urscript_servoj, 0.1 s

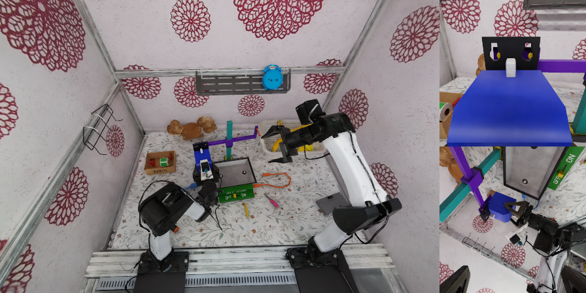R joints 13 95 116 -85 -40 92, 306 -119 349, 20 69 -69, -88 -19 -44, 90. L joints -44 105 30 77 -56 1, 368 140 165, 98 20 2, 20 -98 0, 72. Camera -121 67 881, 64 -1 -77, -3 -100 -2
servoj([0.2228, 1.6588, 2.0178, -1.4756, -0.6937, 1.6065]) # right
rq_move(4) # right
servoj([-0.7604, 1.8402, 0.5275, 1.3354, -0.9788, 0.0191]) # left
rq_move(55) # left

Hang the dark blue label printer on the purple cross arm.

rq_move(0) # right
servoj([-0.7421, 1.8541, 0.5482, 1.3192, -0.9409, 0.0156]) # left
rq_move(171) # left
